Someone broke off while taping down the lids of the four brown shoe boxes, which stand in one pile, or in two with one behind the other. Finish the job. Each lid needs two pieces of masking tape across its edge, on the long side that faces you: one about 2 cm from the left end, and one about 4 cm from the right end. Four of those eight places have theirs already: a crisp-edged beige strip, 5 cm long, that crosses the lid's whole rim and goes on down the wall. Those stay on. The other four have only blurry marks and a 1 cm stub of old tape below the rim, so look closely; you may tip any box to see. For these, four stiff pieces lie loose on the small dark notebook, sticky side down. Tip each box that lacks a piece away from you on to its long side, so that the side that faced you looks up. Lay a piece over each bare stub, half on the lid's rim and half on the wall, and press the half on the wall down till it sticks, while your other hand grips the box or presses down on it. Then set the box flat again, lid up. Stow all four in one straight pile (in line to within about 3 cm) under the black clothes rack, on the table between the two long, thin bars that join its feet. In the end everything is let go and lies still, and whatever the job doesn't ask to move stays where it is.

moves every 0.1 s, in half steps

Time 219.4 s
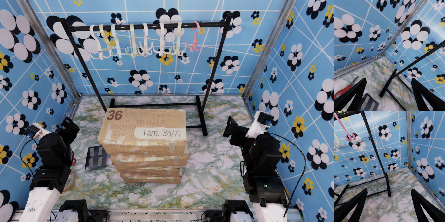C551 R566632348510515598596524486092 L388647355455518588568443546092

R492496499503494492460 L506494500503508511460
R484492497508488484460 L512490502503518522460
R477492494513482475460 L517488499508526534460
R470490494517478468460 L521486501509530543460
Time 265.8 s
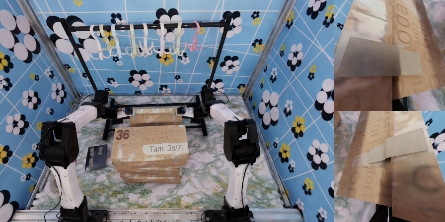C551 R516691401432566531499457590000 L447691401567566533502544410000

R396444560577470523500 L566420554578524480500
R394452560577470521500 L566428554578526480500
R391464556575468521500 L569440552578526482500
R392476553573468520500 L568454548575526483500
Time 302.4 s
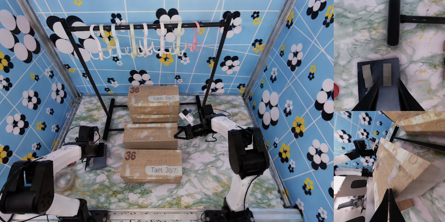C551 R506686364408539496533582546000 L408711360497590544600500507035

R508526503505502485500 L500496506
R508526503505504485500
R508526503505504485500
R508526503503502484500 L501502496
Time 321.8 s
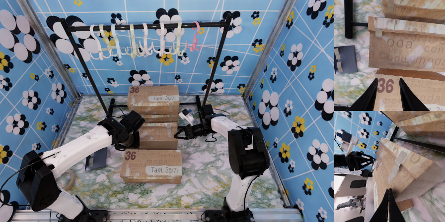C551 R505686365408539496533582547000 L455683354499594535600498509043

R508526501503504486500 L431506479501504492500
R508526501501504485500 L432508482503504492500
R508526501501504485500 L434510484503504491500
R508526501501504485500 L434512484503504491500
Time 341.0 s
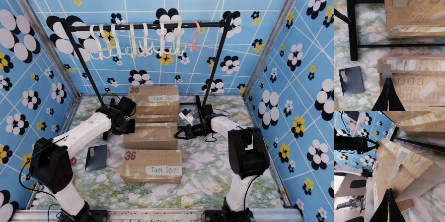C551 R505686365408539496533582547000 L447685374499593538600500501000

R510526501501504485500 L496536494493500502500
R510526501501504485500 L494542492491500503500
R508526501501504485500 L493548489489500503500
R508526501501504485500 L493550489488500504500
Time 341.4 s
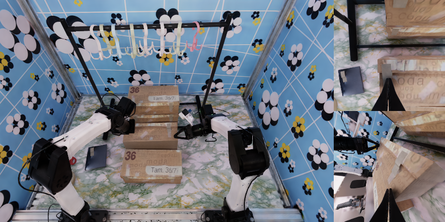C551 R505686365408539496533582547000 L447685374500592538600500501000

R508526501501504485500 L493548489486500504500
R510526501501504485500 L493548489486500504500
R508526501501504485500 L493548489486500504500
R508526501501504485500 L493548489486500504500
R508526501501504485500 L493548489486500504500
R508526501501504485500 L493548489486500504500
R510526501501504485500 L493548489486500504500
R510526501501504485500 L493548489486500504500
R508526501501504485500 L493548489486500504500
R508526501501504485500 L493548489486500504500
R506510502503502491500 L494528494491500503500
R502494501504500495500 L492510497492500504500
R503478497 L496484501495500503500
R504462493502498494500 L498460506
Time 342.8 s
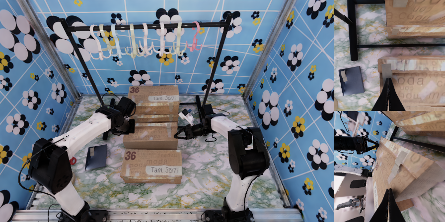C551 R506686364409541495534582546000 L447685374499593537600501501000

R527452501506500496500 L494456506499514497500
R550440508511502497500 L489462507501528492500
R548444508521496501500 L473478498503540486500
R540456501527488502500 L468476494506550483500
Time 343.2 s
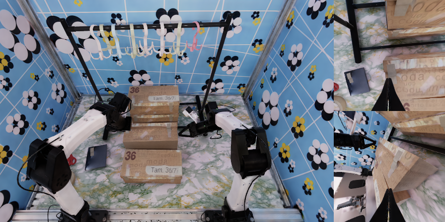C551 R512682366410544497538580547000 L443682375504594535600498492000

R521468492531480502500 L473476493511556478500
R515480494533476502500 L485478501516558476500
R516492503535476501500 L492490504518560477500
R516500509535478501500 L498496506521562475500
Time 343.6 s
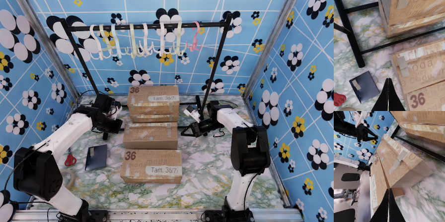C551 R514681365411546493532572562000 L436682373520592535595491470000

R519502513535478501500 L504502506523564474500
R516502514537478502500 L508502507526564473500
R514506515537478502500 L513506504528566473500
R514510515537480502500 L516508503530566474500
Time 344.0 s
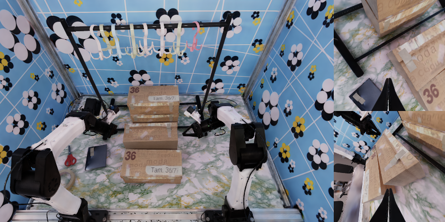C551 R516684367413548490526563573000 L433687373535588532585485450000

R511514516535480501500 L516518501528566473500
R512516521535480501500 L517526499523564474500
R510518522535480501500 L518536496519564475500
R510520522535480501500 L518538491516562476500
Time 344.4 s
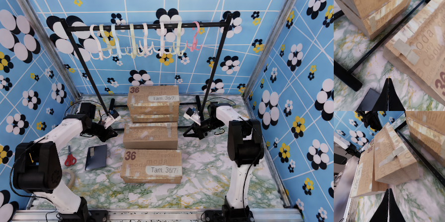C551 R518690369415551488518549585000 L432694372552581526564482425000

R508522520536482499500 L521532488516562476500
R506522521536482499500 L520528485515560473500
R504524525538482500500 L521520486513560473500
R503528524538482500500 L520510492513558473500
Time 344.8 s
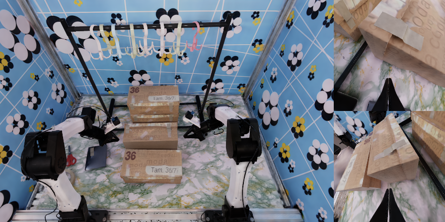C551 R518695370417554487511539592000 L432702370562577514544481412000

R501518522529486501500 L518494497514542477500
R497512520529488501500 L519488494512538477500
R496510518525488502500 L518484491510534476500
R496512518525490502500 L516488497506532477500
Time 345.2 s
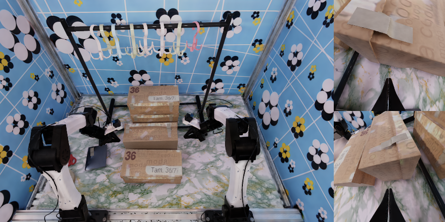C551 R519699372419557488504526596000 L433704370568573503522484404000

R497510516518492502500 L515488494503526478500
R494508513516492503500 L514488496503522480500
R491508508514492503500 L513486500503518480500
R489510507514492503500 L511486506503518480500
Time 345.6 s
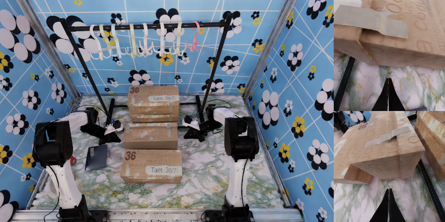C551 R519702373420559489501520598000 L434705371571571497510486402000

R489508507514492503500 L510488508503516480500
R490506505509494503500 L509486503500512481500
R493502502505498504500 L511484499497506484500
R495498503 L509482497497502484500
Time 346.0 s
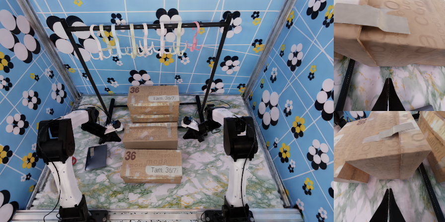C551 R519704374421560489498517599000 L434706372572569493503487401000

R495494503 L509482497496500486500
R494494500 L511482499496498486500
R494494500 L511482499496498486500
R494494500 L508486501496498488500
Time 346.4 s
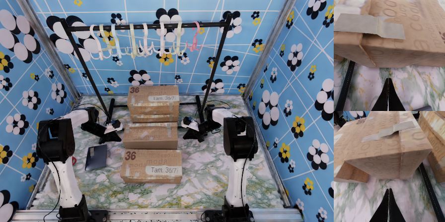C551 R519704374421560489498516599000 L435705371574567492502486401000

R496492501 L506490500497498491500
R496490501 L503494499
R496490501
R496492501
